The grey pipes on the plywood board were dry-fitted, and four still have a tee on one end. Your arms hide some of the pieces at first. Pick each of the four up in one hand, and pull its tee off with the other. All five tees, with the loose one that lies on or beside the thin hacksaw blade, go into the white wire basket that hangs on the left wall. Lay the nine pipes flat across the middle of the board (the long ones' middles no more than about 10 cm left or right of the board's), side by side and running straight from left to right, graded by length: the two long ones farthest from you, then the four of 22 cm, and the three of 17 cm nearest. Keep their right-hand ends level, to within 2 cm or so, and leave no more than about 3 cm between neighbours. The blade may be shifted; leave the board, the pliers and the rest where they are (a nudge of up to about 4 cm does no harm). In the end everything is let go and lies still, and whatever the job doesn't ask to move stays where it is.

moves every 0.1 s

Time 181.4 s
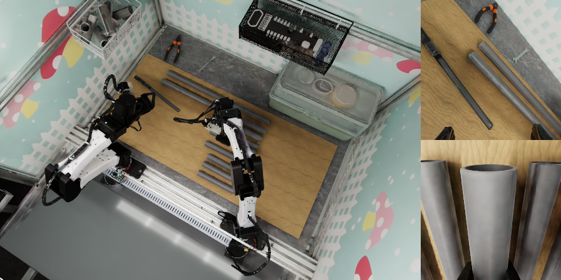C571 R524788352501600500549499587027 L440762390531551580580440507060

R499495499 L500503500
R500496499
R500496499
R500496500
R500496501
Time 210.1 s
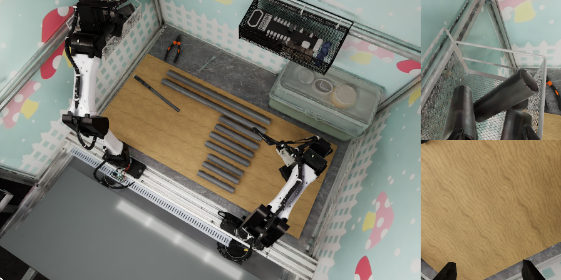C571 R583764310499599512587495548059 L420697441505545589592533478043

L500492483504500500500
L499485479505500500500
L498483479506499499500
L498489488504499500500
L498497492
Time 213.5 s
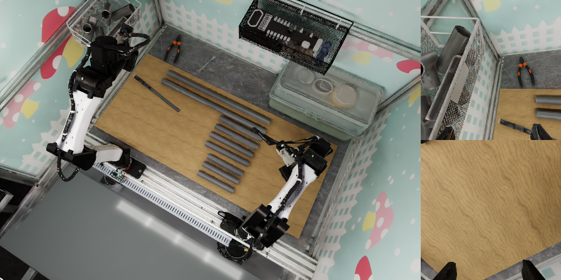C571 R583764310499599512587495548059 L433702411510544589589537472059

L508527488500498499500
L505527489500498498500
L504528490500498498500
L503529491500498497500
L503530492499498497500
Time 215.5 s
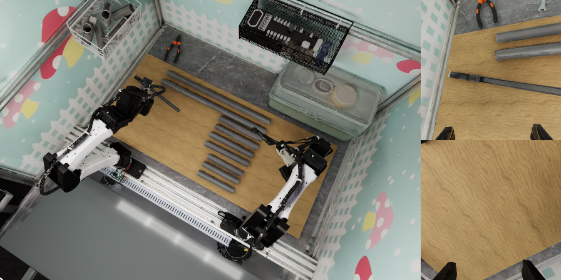C571 R583764310499599512587495548059 L437759391515563576586530459059

L508507499499502496500
L508505499500502496500
L506505499500502496500
L506507499500502496500
L506506499500502496500
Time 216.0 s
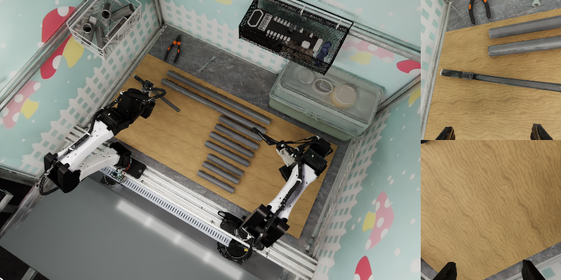C571 R583764310499599512587495548059 L438763390517564575586528457059

L506502501500501496500
L505499501500501496500
L504497502501501497500
L504497502501500497500
L503498502
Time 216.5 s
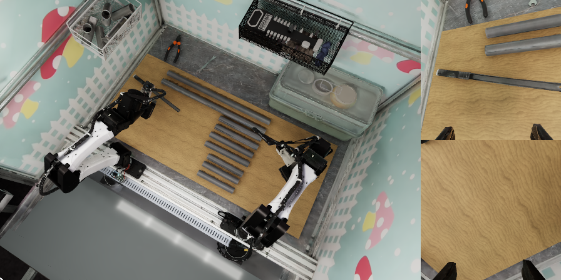C571 R583764310499599512587495548059 L439764390519564575585527456059

L503498502
L503498502
L502500501
hold
hold
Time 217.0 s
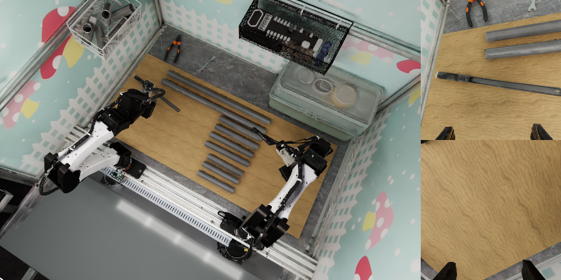C571 R583764310499599512587495548059 L439763390520563575586525456059

hold
hold
hold
hold
hold
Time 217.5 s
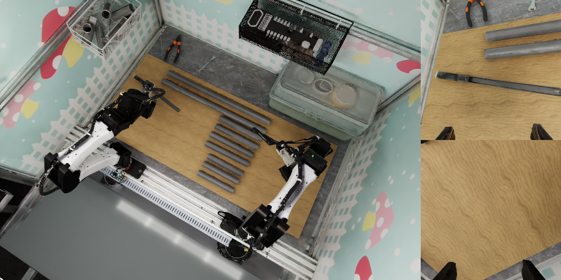C571 R583764310499599512587495548059 L439763390520563575586525456059

hold
hold
hold
hold
hold
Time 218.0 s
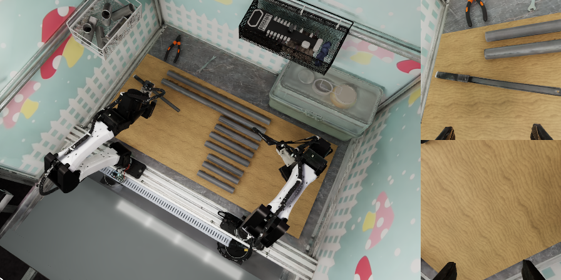C571 R583764310499599512587495548059 L439763390520563575586525456059

hold
hold
hold
hold
hold
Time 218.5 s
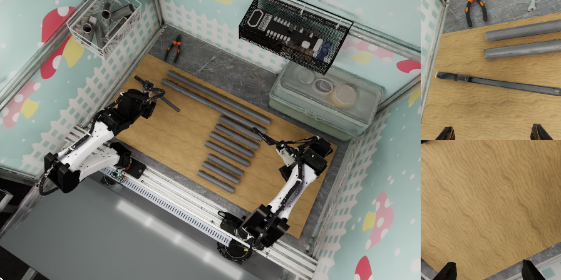C571 R583764310499599512587495548059 L439763390520563575586525456059

done
